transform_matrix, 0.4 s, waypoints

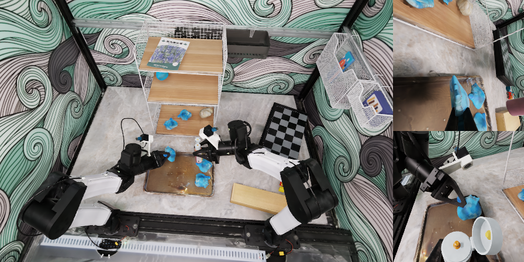R 271 -2 158, 3 95 -32, 97 -10 -21, 27. L 278 127 86, 62 -65 -44, -14 -65 75, 5. Camera -132 -21 894, 56 3 -83, 6 -100 1
right matrix: 0.226 0.974 0.026 0.271 0.308 -0.097 0.946 -0.002 0.924 -0.206 -0.322 0.158; gripper: 0.027
left matrix: 0.773 -0.137 0.619 0.278 0.403 -0.646 -0.648 0.127 0.489 0.751 -0.445 0.086; gripper: 0.005

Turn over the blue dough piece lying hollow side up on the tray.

right matrix: 0.228 0.973 0.025 0.271 0.309 -0.097 0.946 -0.002 0.923 -0.207 -0.323 0.158; gripper: 0.000
left matrix: 0.949 -0.081 0.306 0.233 0.238 -0.456 -0.858 0.103 0.209 0.886 -0.413 0.078; gripper: 0.000
